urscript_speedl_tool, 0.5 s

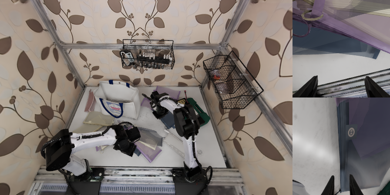R 104 854 499, 10 99 5, 82 -11 57, 23. L -132 827 248, -1 100 -1, 93 1 -37, 76. Camera 896, -1 78 63, 100 1 0

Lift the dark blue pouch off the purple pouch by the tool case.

speedl(in_tool([0.000, -0.001, 0.001, 0.00, 0.01, 0.00]), a=5) # right
rq_move(192) # right
speedl(in_tool([-0.002, -0.001, 0.001, 0.01, 0.00, 0.00]), a=5) # left
rq_move(51) # left
